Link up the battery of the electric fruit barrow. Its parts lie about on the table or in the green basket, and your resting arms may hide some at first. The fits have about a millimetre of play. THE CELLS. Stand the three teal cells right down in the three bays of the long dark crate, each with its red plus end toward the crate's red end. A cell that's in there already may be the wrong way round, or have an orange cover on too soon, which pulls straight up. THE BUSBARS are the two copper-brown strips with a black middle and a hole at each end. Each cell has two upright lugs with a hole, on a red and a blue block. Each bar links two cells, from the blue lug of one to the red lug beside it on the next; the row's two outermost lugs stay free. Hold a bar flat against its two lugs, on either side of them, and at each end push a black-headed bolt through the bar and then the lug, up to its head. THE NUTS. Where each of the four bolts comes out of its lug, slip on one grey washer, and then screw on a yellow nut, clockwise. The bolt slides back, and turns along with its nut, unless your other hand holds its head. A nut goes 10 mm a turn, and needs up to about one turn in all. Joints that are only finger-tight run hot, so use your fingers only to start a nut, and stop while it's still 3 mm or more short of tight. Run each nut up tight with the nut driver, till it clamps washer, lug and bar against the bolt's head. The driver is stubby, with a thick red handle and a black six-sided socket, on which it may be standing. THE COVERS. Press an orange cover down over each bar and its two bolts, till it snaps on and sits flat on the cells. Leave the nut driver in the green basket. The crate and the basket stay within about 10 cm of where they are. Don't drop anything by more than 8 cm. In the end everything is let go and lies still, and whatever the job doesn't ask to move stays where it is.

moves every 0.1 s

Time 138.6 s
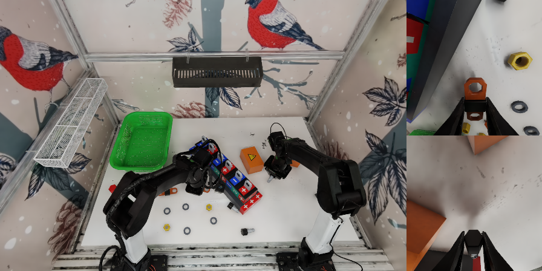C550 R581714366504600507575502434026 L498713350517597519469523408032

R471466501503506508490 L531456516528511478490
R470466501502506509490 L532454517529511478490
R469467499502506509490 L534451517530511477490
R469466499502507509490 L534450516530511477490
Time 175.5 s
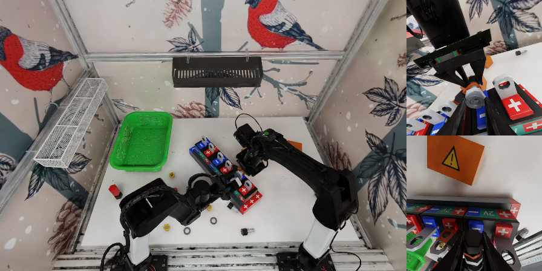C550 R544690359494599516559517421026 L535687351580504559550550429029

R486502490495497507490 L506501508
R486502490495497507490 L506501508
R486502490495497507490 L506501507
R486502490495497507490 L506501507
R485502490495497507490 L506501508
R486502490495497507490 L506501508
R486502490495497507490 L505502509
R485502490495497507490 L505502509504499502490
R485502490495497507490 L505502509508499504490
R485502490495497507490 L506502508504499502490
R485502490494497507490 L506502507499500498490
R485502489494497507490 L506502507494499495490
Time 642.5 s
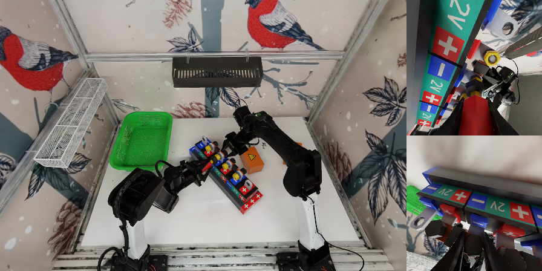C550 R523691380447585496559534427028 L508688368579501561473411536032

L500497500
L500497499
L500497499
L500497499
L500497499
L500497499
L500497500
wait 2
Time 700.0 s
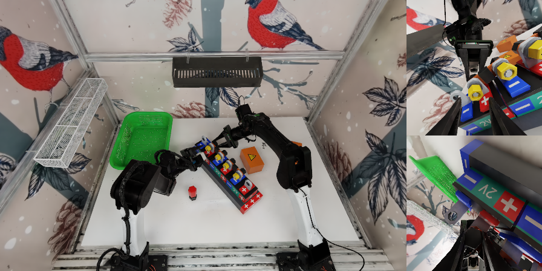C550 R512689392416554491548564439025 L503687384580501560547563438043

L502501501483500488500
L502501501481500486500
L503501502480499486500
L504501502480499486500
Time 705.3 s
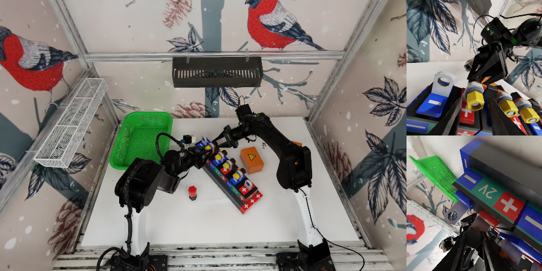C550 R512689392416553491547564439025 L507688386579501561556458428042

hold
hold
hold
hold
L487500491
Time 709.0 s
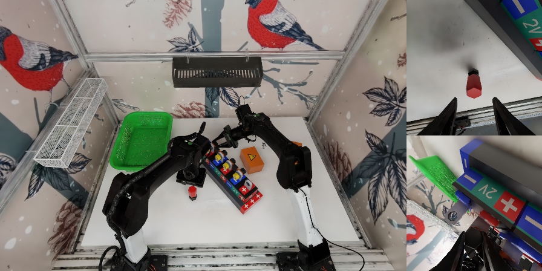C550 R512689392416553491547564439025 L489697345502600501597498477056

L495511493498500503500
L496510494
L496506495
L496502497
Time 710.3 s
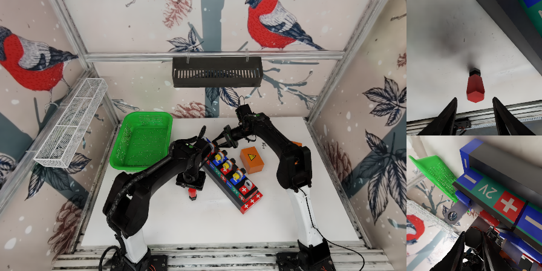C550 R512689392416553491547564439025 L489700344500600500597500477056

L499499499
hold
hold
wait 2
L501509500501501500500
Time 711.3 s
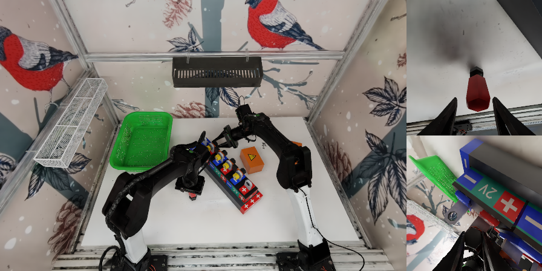C550 R512689392416553491547564439025 L487705341498600499597501476056

L506518508503501498500
L506517508503500498500
L505518506
L505517506
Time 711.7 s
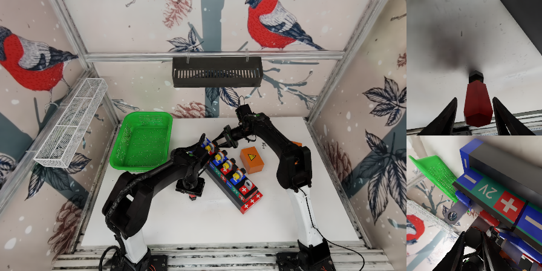C550 R512689392416553491547564439025 L488709342500600501597500476056

L505513507
L504514506
L503516505
L502518503
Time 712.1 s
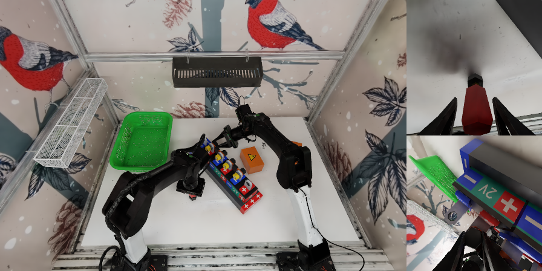C550 R512689392416553491547564439025 L488711343501600502597500476056

L502518503
L503515504
L503512504
L502510504
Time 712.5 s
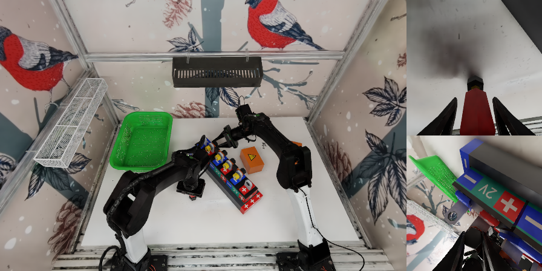C550 R512689392416553491547564439025 L488712343501600502597500476056

L502510503
L502510503
L502510502
L501508502
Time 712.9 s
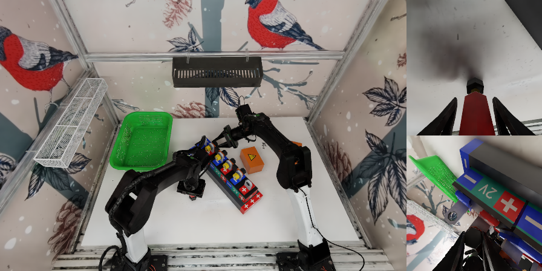C550 R512689392416553491547564439025 L489714343500600502597500476056

L501504501
hold
hold
hold
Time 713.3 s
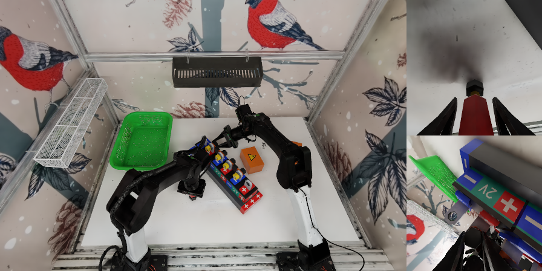C550 R512689392416553491547564439025 L489714343501600502597500476056

L500501500499500500460
L500501500499501500460
L500500500499501500463
L500500500499501500470
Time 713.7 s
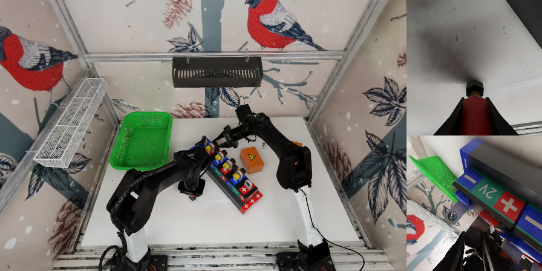C550 R512689392416553491547564439025 L489715343500600502597500476032

L500500500499501500470
L500500500499501500470
hold
hold
hold
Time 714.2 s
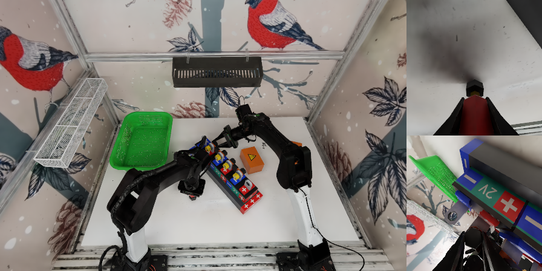C550 R512689392416553491547564439025 L489715343500600501597500476032

hold
L500485499501499498490
L499470500502498497490
L500461503507495491490
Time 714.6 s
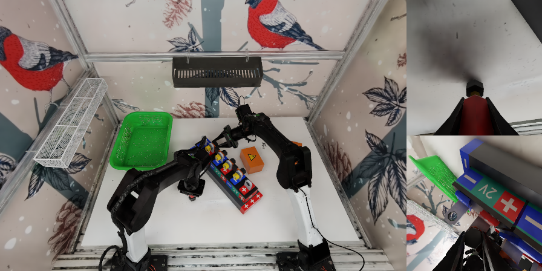C550 R512689392416553491547564439025 L489713343500600500597500475032

L503454508514493485490
L502453511519491480490
L502459511520489478490
L504465512520489478490
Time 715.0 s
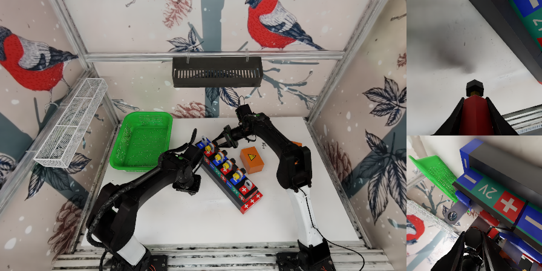C550 R512689392416553491547564439025 L487702344514598514598489481032

L507466516521490477490
L509463518523491475490
L509460520524491474490
L510457521525492474490
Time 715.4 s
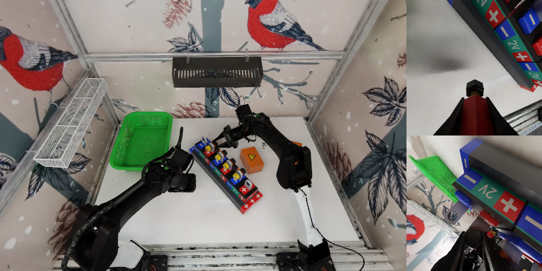C550 R512689392416553491547564439025 L487696345529590532596474486032

L511455522526492474490
L510454522526493474490
L509452522526494473490
L509450522527494472490
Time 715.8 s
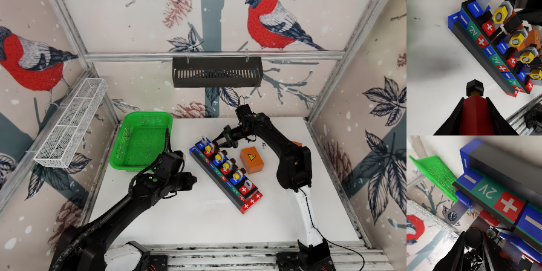C550 R512689392416553491547564439025 L487690348542576549590459486032

L509448522528495472490
L510447521528496472490
L509444522528496471490
L509444522528497470490
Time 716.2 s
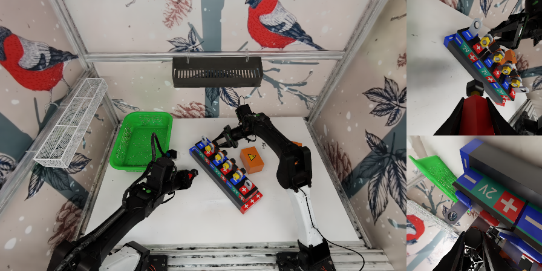C550 R512689392416553491547564439025 L488685352552557563581444483032

L508443522528498469490
L507444522527499467490
L507444522527500466490
L507451522522502465490
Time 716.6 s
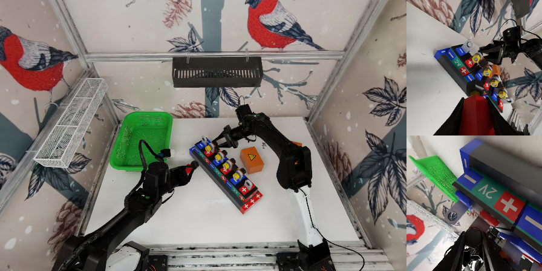C550 R512689392416553491547564439025 L488681359560534572567429478032

L507455521519503465490
L506461520514505465490
L506466518510506466490
L505473515504507468490
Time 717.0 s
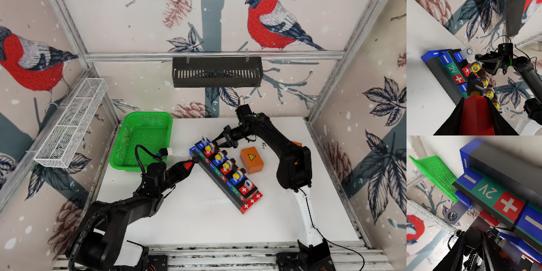C550 R512689392416553491547564439025 L489685367567519572546413481032

L505478512501508470490
L505480511498509472490
L505482513497510473490
L505480514497509475490
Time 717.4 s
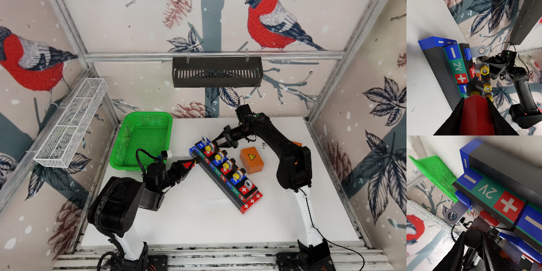C550 R512689392416553491547564439025 L489692371573515567524403495032

L505479513499509478490
L505478509500508482490
L508473507504506487490
L510470505508505491490
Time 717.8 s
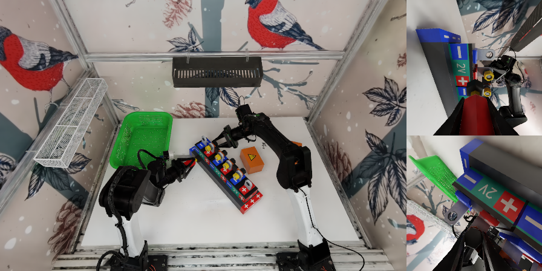C550 R512689392416553491547564439025 L490695375577511562510401505032

L511469505510503493490
L509472504510502495490
L510474503509502496490
L510474504509501496490
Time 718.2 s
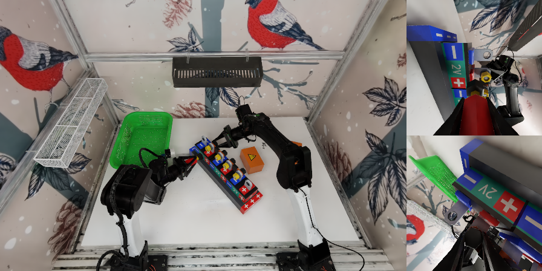C550 R512689392416553491547564439025 L492693376579508561507400504032

L509475507509501496490
L509477507508500497490
L505479505508500497490
L503479503508499497490
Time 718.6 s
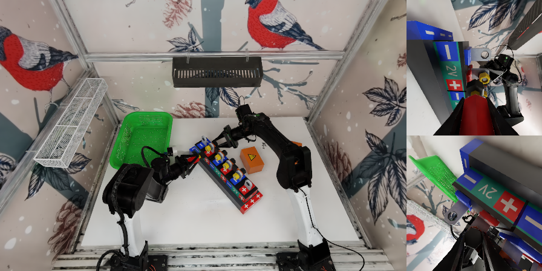C550 R512689392416553491547564439025 L494693377579507560507400503032

L502480502508499497490
L502479502508499497490
L502479502508500497490
L502478502508500497490
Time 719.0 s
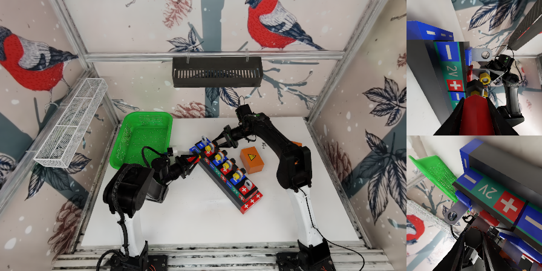C550 R512689392416553491547564439025 L494693377579507561507400503032

L501479502508500497490
L501481501507500497490
L501485500505500498490
L500489500504500499490
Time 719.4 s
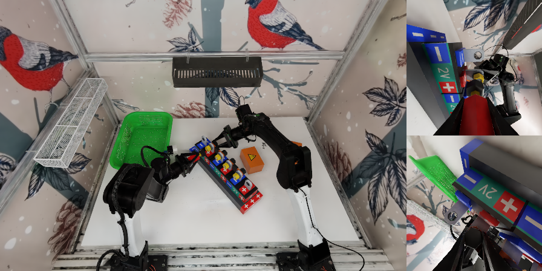C550 R512689392416553491547564439025 L495689378579503561505400498032

L500493500
L499494500
L499495500
L499497500
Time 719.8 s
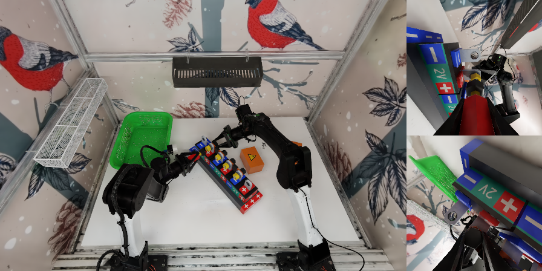C550 R512689392416553491547564439025 L495688378579501561504400496032

hold
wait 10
L503501502500500501490
L505501504501500502490
L505501505
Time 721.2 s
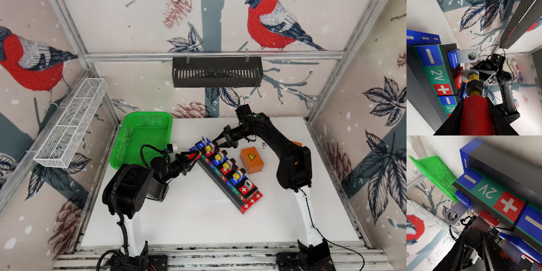C550 R512689392416553491547564439025 L495687378579500561505400494032

L506503505501499503490
L507506505501499503490
L506507505
L504507504
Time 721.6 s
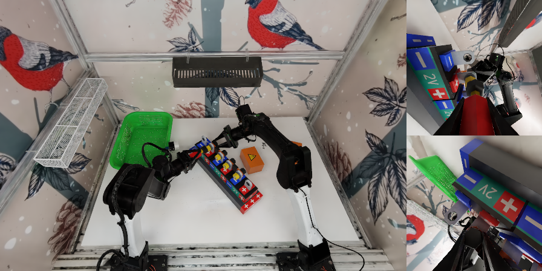C550 R512689392416553491547564439025 L497685380579499561506401490032

L502509503
L502511502497499502490
L502511502497500501490
L502511501497500501490
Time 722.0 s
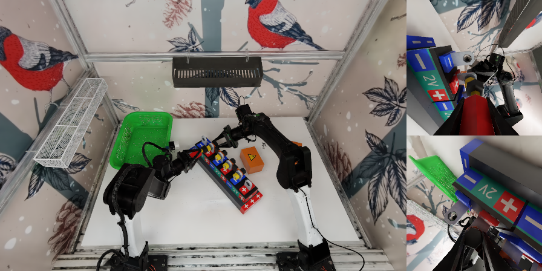C550 R512689392416553491547564439025 L497685380579500561507401490032

L501510501
L501508500
L500504500
hold
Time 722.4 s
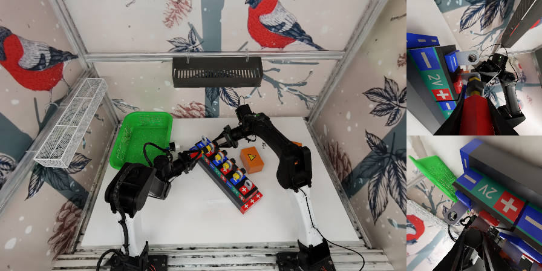C550 R512689392416553491547564439025 L497687380579501561508401492032

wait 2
L502500501501500501490
L505501504
L508500506502500502490
L510500508503500502490
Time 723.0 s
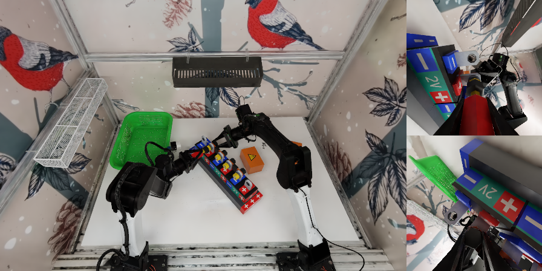C550 R512689392416553491547564439025 L499687381579501561509401491032

L508500507503499503490
L508501507503499503490
L505500505520499516490
L505500505538499529490
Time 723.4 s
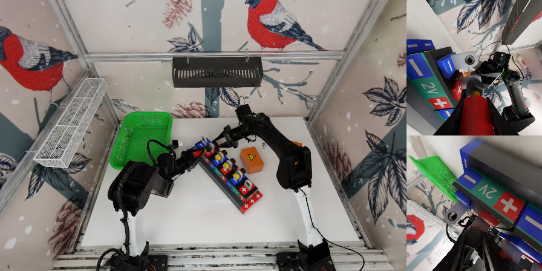C550 R512689392416553491547564439025 L501688382579501561516403481032

L504500504552499539490
L503501504559499545490
L503501503562499548490
L502501503565499550490
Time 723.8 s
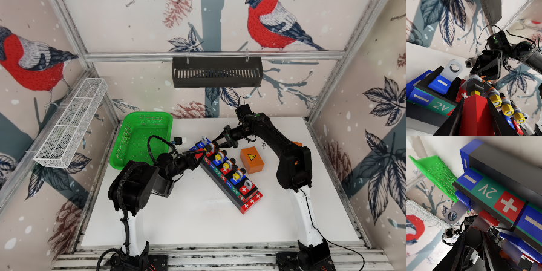C550 R512689392416554491547564439025 L501687382579501561550441436032

L501501503565499550490
L501501503566499550490
L501501503566499550490
L501501503566499550490
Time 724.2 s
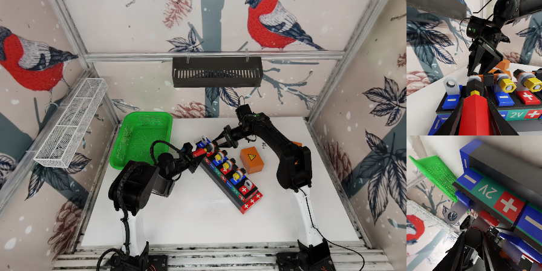C550 R512689392416554491547564439025 L501687383579501561560516421032

L501501503554499542490
L501501503543499533490
L501501503533499526490
L501501503528499522490
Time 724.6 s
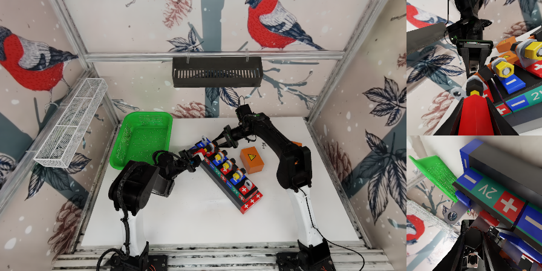C550 R512689392416553491547564439025 L501688383579501561546565439032

L501501503526499520490
L500500503525499519490
L500501503524499519490
L500501503524499519490
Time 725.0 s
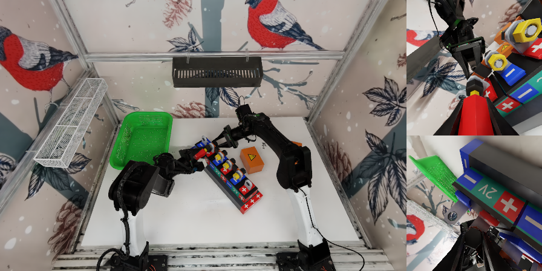C550 R512689392416553491547564439025 L501688383580501561532584456032

L500501503525499519490
L500500503526499520490
L500500502528499521490
L500500500500500500490
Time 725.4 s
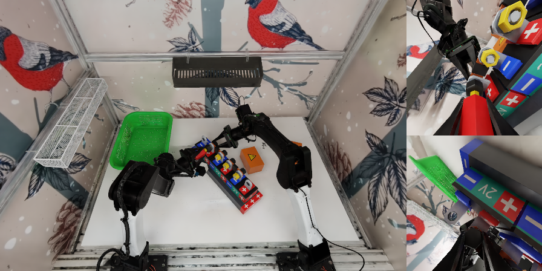C550 R512689392416553491547564439025 L501688383579501561521593471032

L500500500500500500490
hold
hold
hold
R500501500500500500518 L500500500497500498490
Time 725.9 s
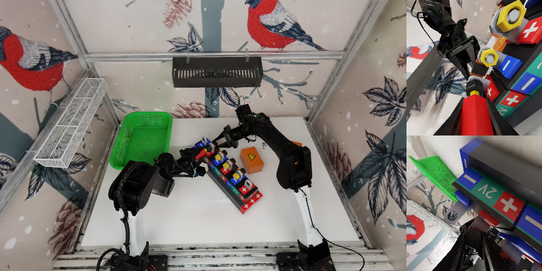C550 R512689392416553491547564439025 L501688383579501561520594471032

R500501500500500500518 L500500500494500496490
R500501500501500500516 L494500497494500496490
R503501498 L489500494495500496490
R512498500497501499500 L484500490496500497490
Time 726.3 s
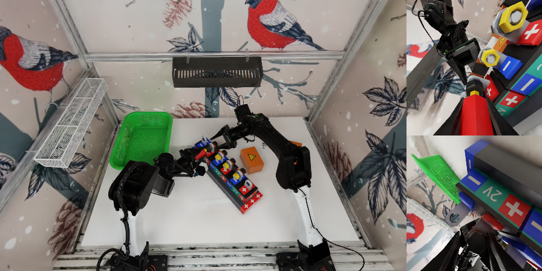C550 R511689393416553492547566442042 L501688382579501561522592469032

R519496502497501499500 L483500486497500498490
R522493504 L483500486497501499490
R523492504 L485499487497501499490
R522491504 L487496488
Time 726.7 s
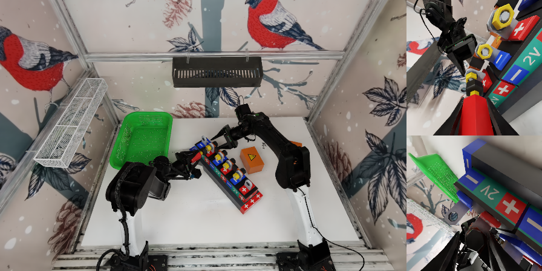C550 R512689392416554490548565441042 L496690380579503562523592467032

R522491505 L490492487
R520491506 L490491487
R519492506 L491490487
R519492506 L491490488
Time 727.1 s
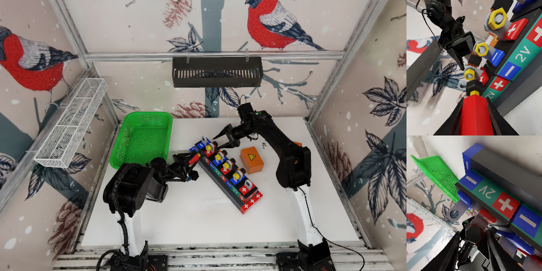C550 R515688393416554490549565441042 L493691378579504561522591465032

R519492506 L491489488502502498490
R518492506 L493488490502501498490
R516493505 L496488491502501498490
R514493504 L498488493502502498490
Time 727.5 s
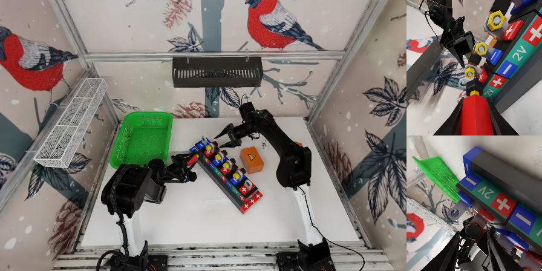C550 R516687393416554490549565441042 L492691377579504562522591465032

R513494504 L498489494502502498490
R513493504 L498489494502502498490
R513493505 L498489494502501498490
R511494504 L498490495
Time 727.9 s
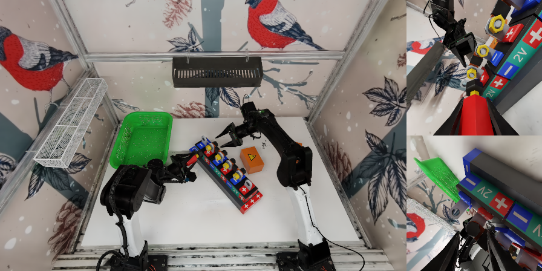C550 R518686394416554491548564441042 L492689376579502561523591466032

R507496503 L499494496
R502499500 L499498499
R499499498
R498498499
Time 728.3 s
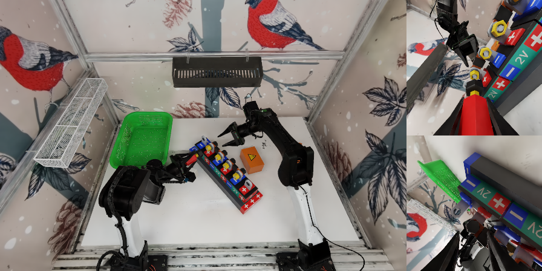C550 R520686395416553491547564440042 L492687375580501561524591467032

R498499499
R499499499
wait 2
R505501499506499496540 L487498507494497502490
R511504497511499493540 L474495514489493504490
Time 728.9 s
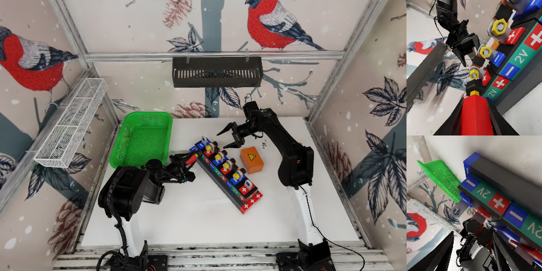C550 R520687394416554491548564441070 L490687376578503562524591465032

R514505496512499491530 L470492516488492505490
R518498498517498490510 L469491519486491505490
R518491502521497489505 L469498520483492506490
R518491502521497489500 L470504518481493506490
